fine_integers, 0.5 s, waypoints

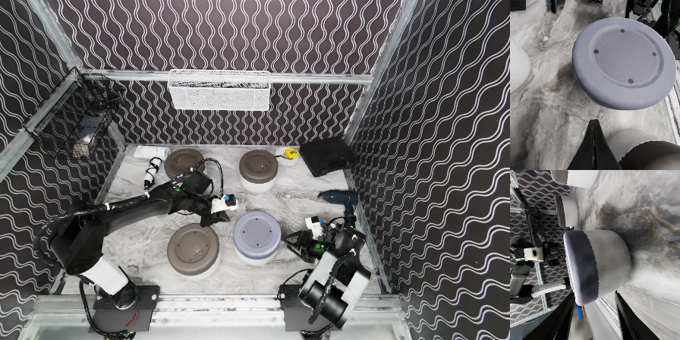R 146 -235 105, 37 81 -45, -16 -42 -89, 54. L 231 -15 115, -4 -68 -73, -100 -2 7, 0. Camera -153 -94 885, 62 -3 -78, -1 -100 3
14649,-23535,10463,-20079,4030,-2858,5376,23083,-1538,11460,18054,-17270,6289,0

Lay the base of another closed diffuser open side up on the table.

14201,-22894,10930,-19688,4176,-2609,5374,24370,-2391,12058,18110,-17241,7225,0
